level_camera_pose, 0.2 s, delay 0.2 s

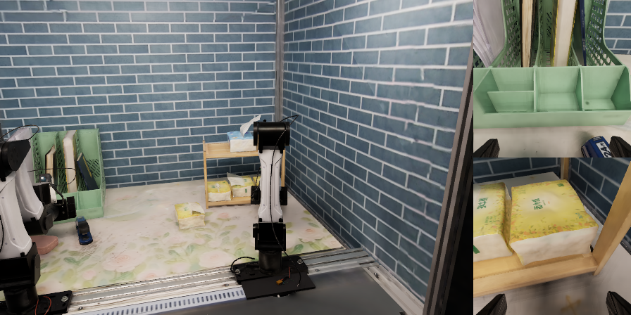R 114 520 1186, 8 40 91, 100 0 -9, 84. L -604 475 1021, -29 22 93, 95 -1 30, 93. Camera 581, 0 30 96, 100 1 0
R529630546508540591600500491084 L349619505471522593595499530093

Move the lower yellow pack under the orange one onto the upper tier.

R529628548509538592600499491085
